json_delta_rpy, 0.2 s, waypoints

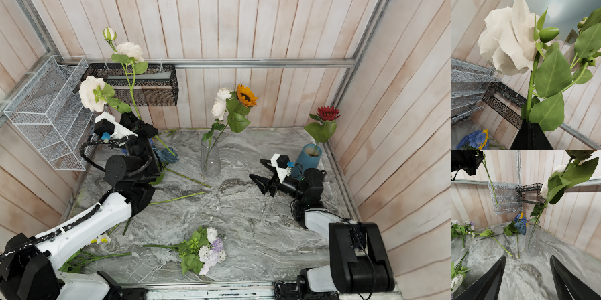R 345 -168 226, 58 82 -1, 82 -58 -1, 70. L 373 203 474, 85 36 40, 14 -86 48, 0. Camera -117 -42 901, 63 -2 -77, -3 -100 0

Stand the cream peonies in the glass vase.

{"right": {"position": {"x": -0.1, "y": -0.1, "z": 0.2}, "rotation": {"roll": 0.0, "pitch": -0.1, "yaw": 0.0}}, "left": {"position": {"x": 29.4, "y": -39.5, "z": 6.0}, "rotation": {"roll": 4.2, "pitch": -4.0, "yaw": -11.8}}}
